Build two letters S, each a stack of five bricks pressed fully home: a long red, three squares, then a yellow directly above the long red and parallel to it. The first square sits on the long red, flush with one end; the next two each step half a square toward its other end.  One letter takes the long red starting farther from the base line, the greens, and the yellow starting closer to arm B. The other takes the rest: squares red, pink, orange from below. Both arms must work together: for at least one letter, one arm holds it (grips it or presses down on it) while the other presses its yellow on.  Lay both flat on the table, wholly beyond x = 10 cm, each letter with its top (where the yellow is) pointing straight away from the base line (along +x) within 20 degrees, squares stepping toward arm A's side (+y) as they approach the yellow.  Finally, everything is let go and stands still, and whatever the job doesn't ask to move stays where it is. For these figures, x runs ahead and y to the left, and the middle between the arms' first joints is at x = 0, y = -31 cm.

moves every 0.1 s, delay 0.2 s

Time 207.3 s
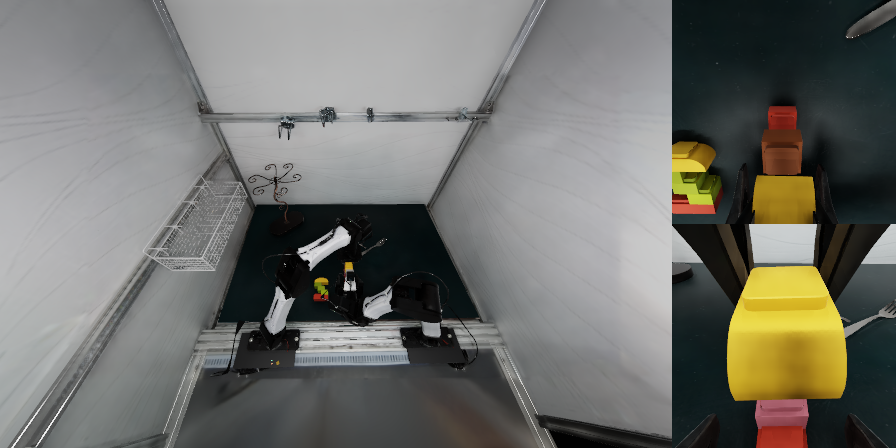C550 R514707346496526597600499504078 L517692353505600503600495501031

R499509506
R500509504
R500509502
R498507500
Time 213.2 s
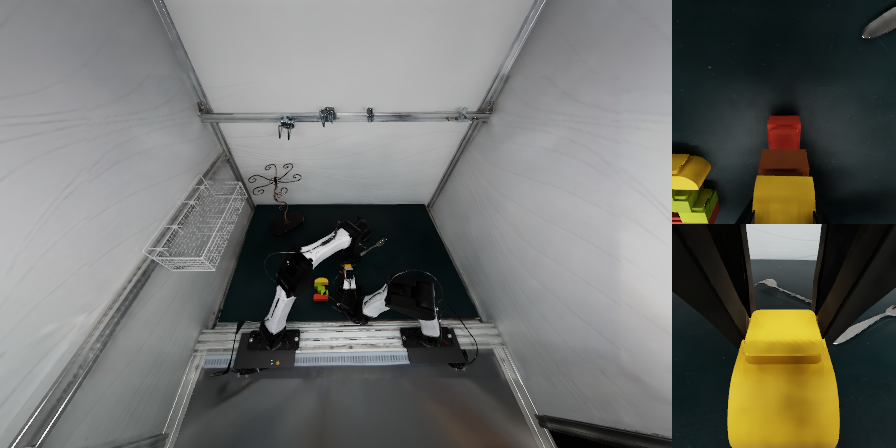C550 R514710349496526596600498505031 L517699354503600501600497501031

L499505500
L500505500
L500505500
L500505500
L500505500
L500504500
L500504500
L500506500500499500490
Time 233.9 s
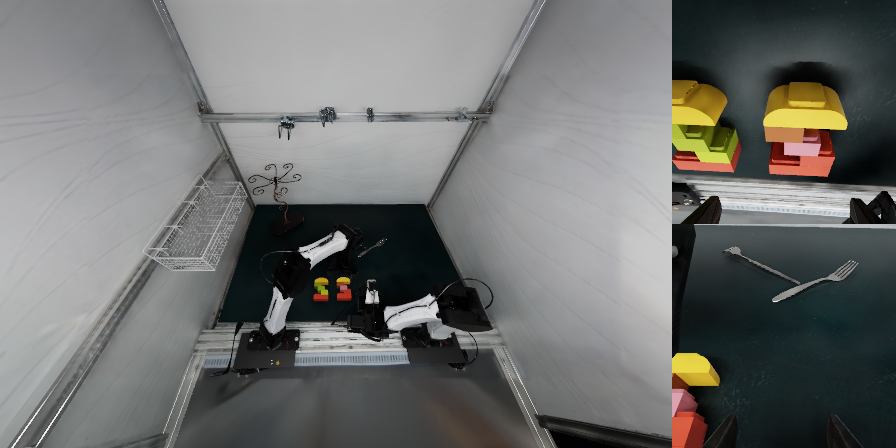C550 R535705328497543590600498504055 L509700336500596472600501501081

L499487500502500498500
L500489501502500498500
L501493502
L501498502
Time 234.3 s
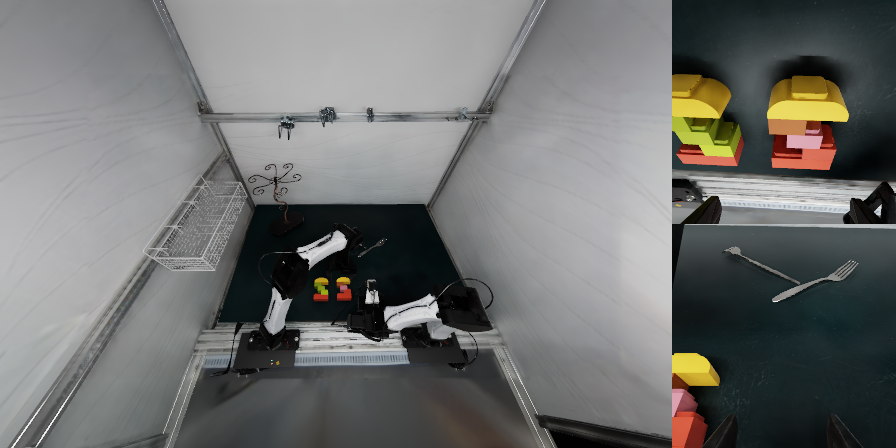C550 R535705328497543590600498504055 L508697336500596472600500501081

hold
hold
hold
hold
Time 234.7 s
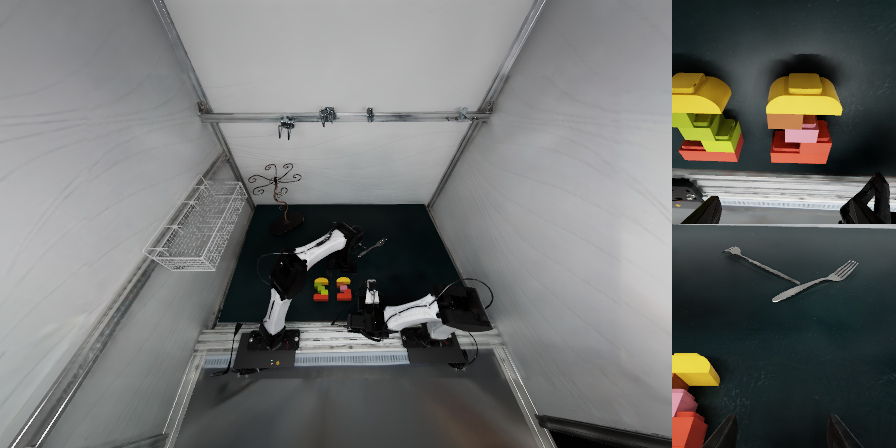C550 R535705328497543590600498504055 L508696336501596473600499501081

hold
hold
hold
hold
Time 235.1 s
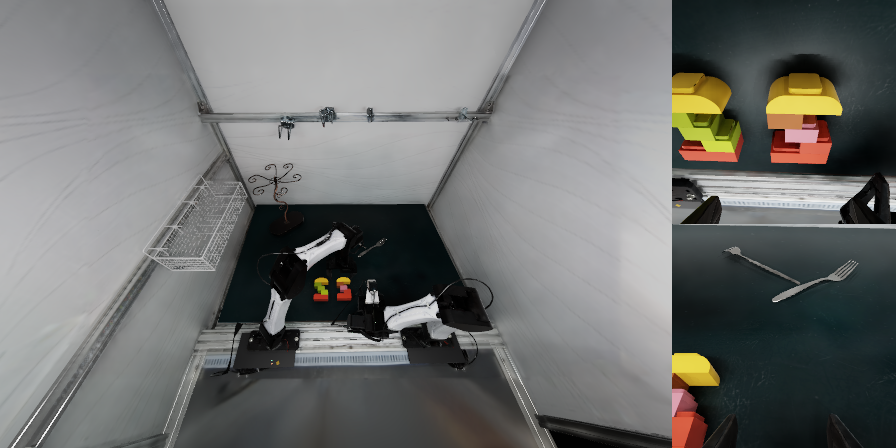C550 R535705328497543590600498504055 L508696336501596473600499501081

hold
hold
hold
hold
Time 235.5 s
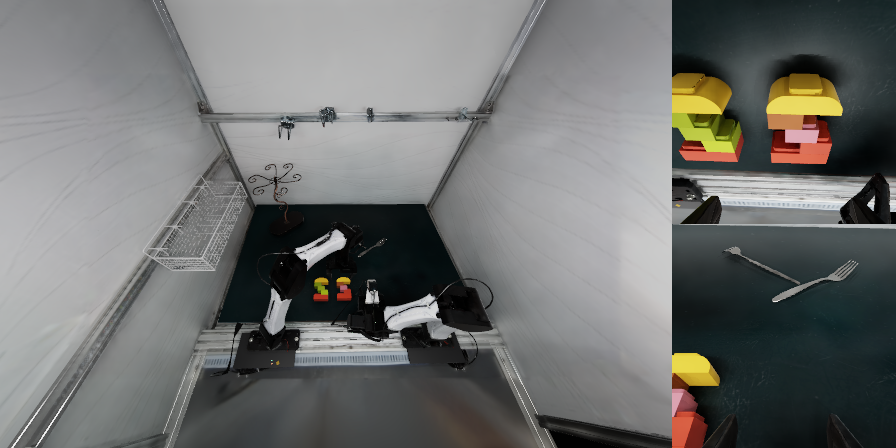C550 R535705328497543590600498504055 L508696336501596473600499501081

hold
hold
hold
hold
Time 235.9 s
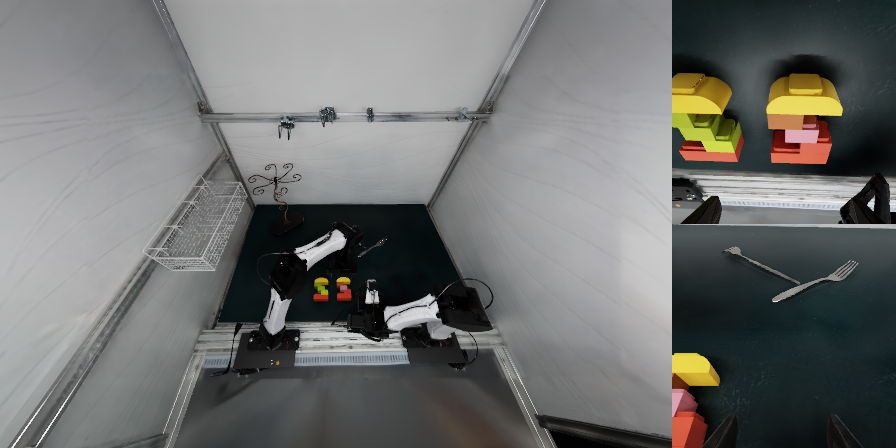C550 R535705328497543590600498504055 L508696336501596473600499501081

done
